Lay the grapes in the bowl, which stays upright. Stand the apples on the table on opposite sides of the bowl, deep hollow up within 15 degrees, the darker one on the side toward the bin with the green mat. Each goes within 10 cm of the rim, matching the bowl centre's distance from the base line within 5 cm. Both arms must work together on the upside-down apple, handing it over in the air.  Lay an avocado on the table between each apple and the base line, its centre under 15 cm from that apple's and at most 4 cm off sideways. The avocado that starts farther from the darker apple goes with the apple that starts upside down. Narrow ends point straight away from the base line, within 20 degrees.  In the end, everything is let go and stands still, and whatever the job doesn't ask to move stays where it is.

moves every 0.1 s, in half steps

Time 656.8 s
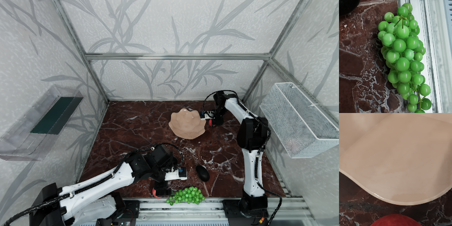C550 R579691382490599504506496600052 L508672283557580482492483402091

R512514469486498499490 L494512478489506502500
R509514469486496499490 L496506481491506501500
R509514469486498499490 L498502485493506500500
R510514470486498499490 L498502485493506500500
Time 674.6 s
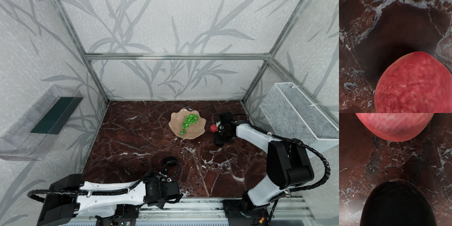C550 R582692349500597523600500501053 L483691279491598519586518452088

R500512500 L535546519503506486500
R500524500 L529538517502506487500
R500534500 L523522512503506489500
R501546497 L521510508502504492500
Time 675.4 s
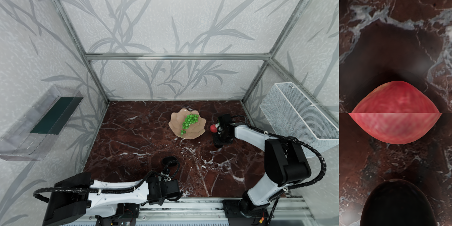C550 R582696350500597523600500501053 L486697281496598520586514452052

R501512497 L507502503501504497486
R500512496 L507502503501504497486
R501512495497500499532 L507500503
R501512495497500499532 L507500503
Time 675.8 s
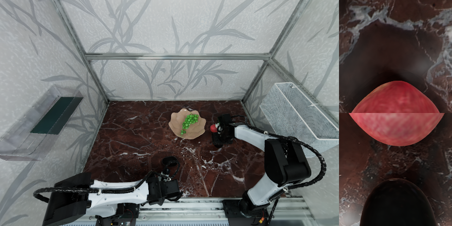C550 R582696350500597524600500501073 L486697281496598520586513451052

R501512495497500499521 L507500503
R501512495 L507500503
R501512495 L507500503
R501512495 L507500503
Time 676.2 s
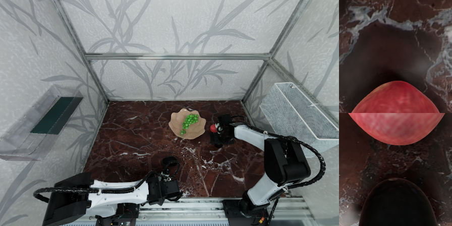C550 R582697350500597523600500501083 L486697281496598520586513451052

R502510496 L507500503
R501506497 L505500501
R500476493 L503472501
R501448486 L503444501
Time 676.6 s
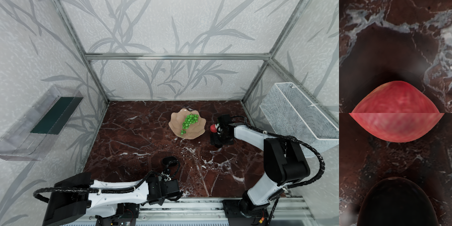C550 R582697349500598522600499501083 L486696281497598520586513450052

R487410475503490501500 L502410527495486496490
R472372473507480503500 L505386551490472492490
R437362465510456505500 L498404585481452488490
R413372452509436507500 L491430598473442486490
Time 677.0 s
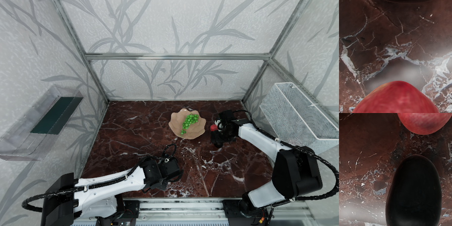C550 R575681346496596526599501513083 L488681295500598519595506469052

R392404437503420505506 L489460607467436485490
R386424431501414506506 L501474607464436479490
R380440432504412507500 L512478609466436474490
R375448433507410508500 L520478614468434470490
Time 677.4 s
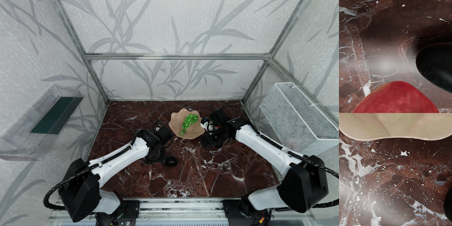C550 R556671336482596522584503554089 L485677317503600505600497508052

R370458436511410510500 L523482617470430469490
R367464438512410512500 L523486617470428469490
R366476440512412512500 L523492617467424468490
R364486444513412513500 L523494617467422468490
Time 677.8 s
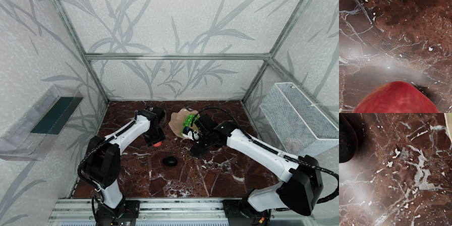C550 R534668325470594513550504586089 L486677340515599498588488545052

R365510450510414513500 L523498617467420468490
R366522455511418514500 L524502614465418469490
R397534476510442513500 L524508614464418468490
R426540493508464514500 L524514614463416469490
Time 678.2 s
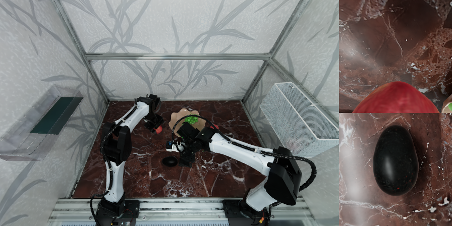C550 R516675317465594501514504599089 L487680364529596496561485577052

R457520507507482512500 L523532600464422471490
R477508509506490510500 L523546589465426472490
R490498506504494507500 L521556543470450478490
R494496501501496506500 L520560514478468483490
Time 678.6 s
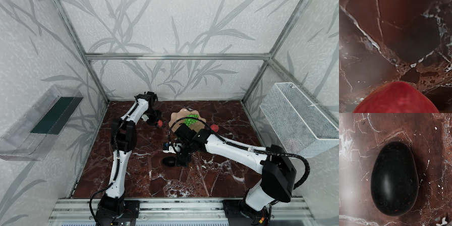C550 R513677318462592503510501600089 L487689379538592496533491594052

L520534495486484488490
L521514497493490488490
L519500500496494489490
L519500496494494490490
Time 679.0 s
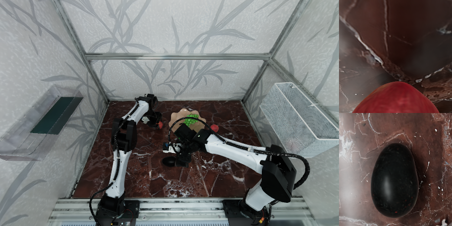C550 R513677318461592502509502600089 L488693379540592496529492595052

L516498495495496491490
L515498493493496492490
R501496502 L516498492493496492490
R501496502 L515498491493496492490
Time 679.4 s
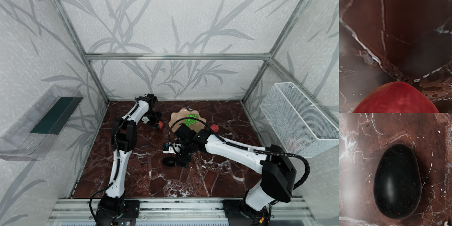C550 R512678317460592501508502600089 L488693379540592496529492595052

R500496500 L514498492493496492490
R500496500 L515498491493496492490
R500496500 L515498491493498492490
R501496502 L514498492493498492490
R501496502 L515498491493498492490
R501496502 L515498491493498492490
R500496500 L514498492493498492490
L515498491493498492490
R501496502 L515498491493498492490
R501496502 L514498492493498492490
R501496502 L514498492493498492490
L515498491493498492490
L514498492493498492490
L514498492493498492490
L514498492493498492490
L515498493493498492490
L514498492493498492490
L514498492493498492490
